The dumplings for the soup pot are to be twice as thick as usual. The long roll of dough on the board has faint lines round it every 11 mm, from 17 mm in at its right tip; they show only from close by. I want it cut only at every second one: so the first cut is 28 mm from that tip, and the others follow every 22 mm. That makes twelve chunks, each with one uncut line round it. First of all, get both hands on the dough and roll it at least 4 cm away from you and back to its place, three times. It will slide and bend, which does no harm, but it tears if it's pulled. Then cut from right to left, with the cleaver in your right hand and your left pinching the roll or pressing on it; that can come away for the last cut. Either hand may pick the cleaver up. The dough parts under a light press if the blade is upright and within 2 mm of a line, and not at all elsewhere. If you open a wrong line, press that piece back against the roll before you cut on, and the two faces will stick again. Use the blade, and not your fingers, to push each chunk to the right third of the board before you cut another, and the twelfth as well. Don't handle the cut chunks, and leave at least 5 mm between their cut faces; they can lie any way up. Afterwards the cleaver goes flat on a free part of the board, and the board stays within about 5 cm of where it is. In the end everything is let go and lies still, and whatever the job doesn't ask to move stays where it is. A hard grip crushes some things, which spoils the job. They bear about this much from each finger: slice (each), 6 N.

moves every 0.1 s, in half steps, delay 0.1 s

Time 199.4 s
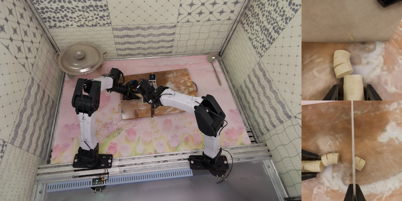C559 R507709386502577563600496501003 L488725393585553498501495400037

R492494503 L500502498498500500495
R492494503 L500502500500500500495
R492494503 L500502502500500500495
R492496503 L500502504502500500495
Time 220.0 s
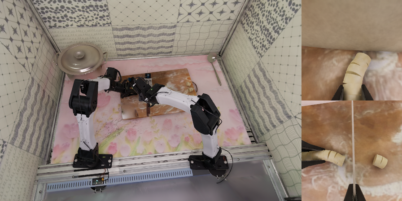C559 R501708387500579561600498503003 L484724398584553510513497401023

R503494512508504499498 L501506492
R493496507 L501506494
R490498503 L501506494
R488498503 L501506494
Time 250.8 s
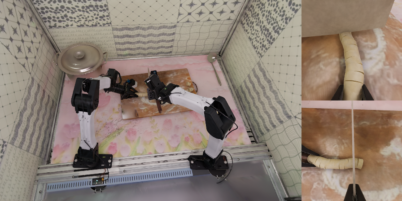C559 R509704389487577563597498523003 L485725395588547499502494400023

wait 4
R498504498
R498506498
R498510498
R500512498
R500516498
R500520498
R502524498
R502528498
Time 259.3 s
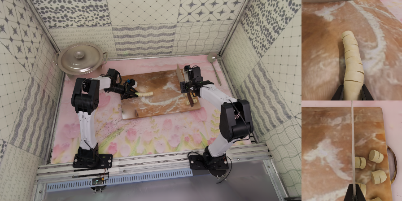C559 R556709402490579561598497519003 L485725395588547499502494400023

R485490506503496506498
R487490506503496506498
R487490506503496506498
R473480505503496506498
R464470502503496506498
R442444495503496506498
R423418487503494506498
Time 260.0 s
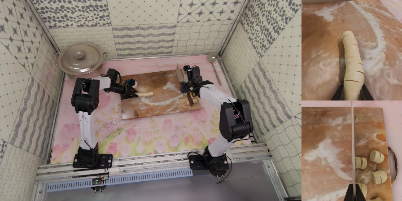C559 R554708402490579561598497520003 L485725395588547499502494400023

R406402478503494506498
R401400470503496506498
R408424463499498506498
R416448460498500504498
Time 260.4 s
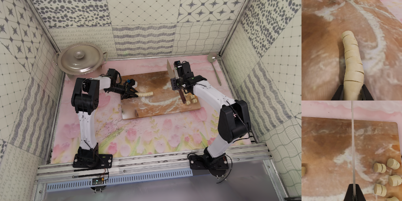C559 R536695400485577562596497527003 L485725395588547499502494400023

R426468461498502504498
R428484465498502502498
R425492471
R428492475500502504498
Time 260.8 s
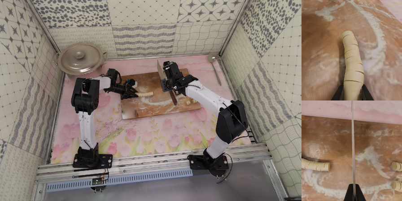C559 R523694394484578561595496530003 L485725395588547499502494400023

R432494480
R440492483501502506498
R451490488501504506498
R461494491503504506498
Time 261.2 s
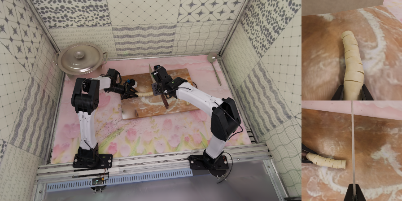C559 R513697390483579559595497532003 L485725395588547499502494400023

R470496494503504504498
R474496497503504504498
R478498499503504506498
R482498500505504507498
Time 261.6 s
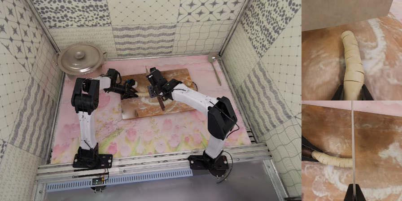C559 R509700389483579559595496532003 L485725395588547499502494400023

R484496502505504507498
R490496501505504507498
R490504497
R493508495
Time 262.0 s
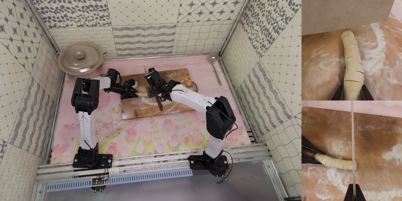C559 R508700389482578560595497531003 L485725395588547499502494400023

R491508495
R491506495
R494502497
R496498498
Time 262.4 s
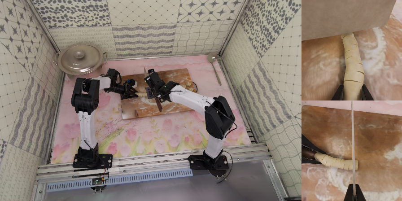C559 R507701389482578560595497531003 L485725395588547499502494400023

R496496498
R497496496
R499496496
R499498496
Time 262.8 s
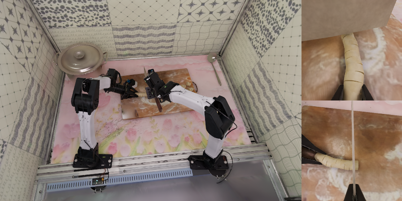C559 R507701389482577561595498531003 L485725395588547499502494400023

hold
R500494500
R500492500
R500492500
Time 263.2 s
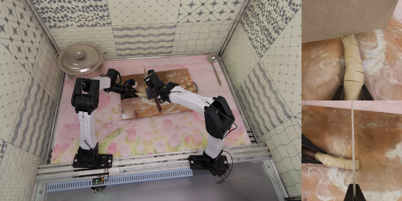C559 R507702388483578561595498530003 L485725395588547499502494400023

R500492500
R500492500
R500494500
R498496500
R496498500
R494498499
R494498499
R494498499
R494498499
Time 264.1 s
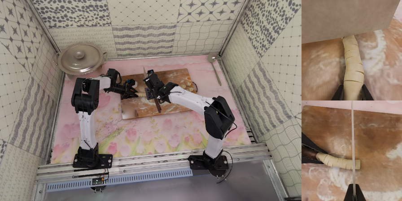C559 R506702388482577561595498530003 L485725395588547499502494400023

R494502499
R494506501
R496510501
R496514501
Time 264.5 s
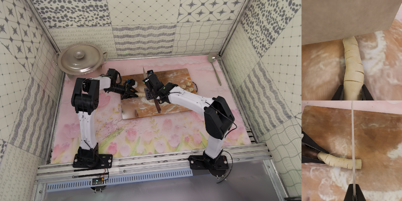C559 R505701388482577561595498530003 L485725395588547499502494400023

R498520502
R498524500
R500522500
R500518500
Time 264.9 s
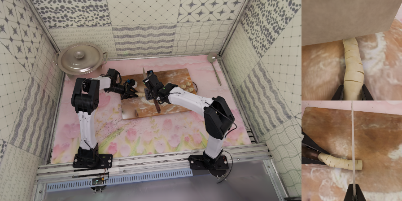C559 R505702388481576562595499530003 L485725395588547499502494400023

R500516502
R500516500
R500516500
R500516500
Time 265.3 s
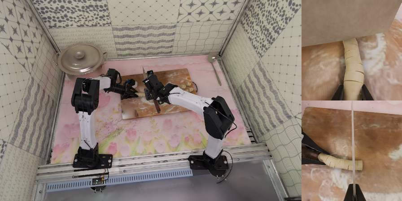C559 R505703388481576562595499530003 L485725395588547499502494400023

R500512500
R500508498
R500506498
R500504498
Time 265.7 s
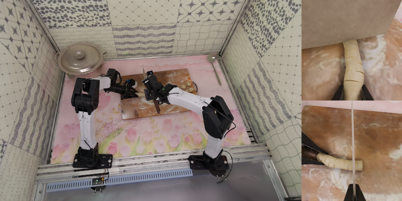C559 R505704388482577562595498530003 L485725395588547499502494400023

R500504498
R500502498
R502502498
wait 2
R500504498
R500508498
R502512498
R502514498
R502518498
R502520498
R502524498
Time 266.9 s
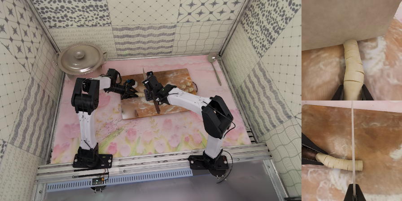C559 R505705388482576562595498530003 L485725395588547499502494400023

R504526497
R502524496
R504522497
R504520497494498497498
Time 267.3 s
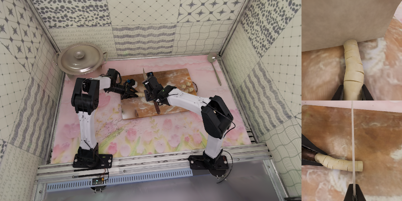C559 R505706389482575563596498530003 L485725395588547499502494400023

R504520497494498497498
R503520494494498497498
R505520495494498497498
R503518494494498497498
R503518494494498497498
R501516494494496497498
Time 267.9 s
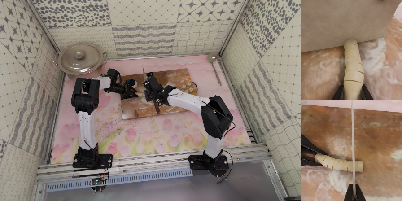C559 R505706389482575563596498529003 L485725395588547499502494400023

R503516494494498497498
R503512492
R501512492
R501510492
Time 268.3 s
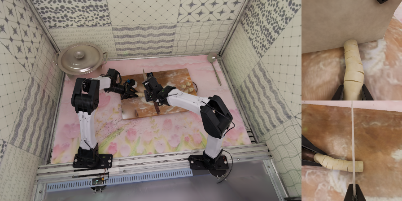C559 R505707389482576563596498530003 L485725395588547499502494400023

R503508492
R503506492
R503506494
R505504495
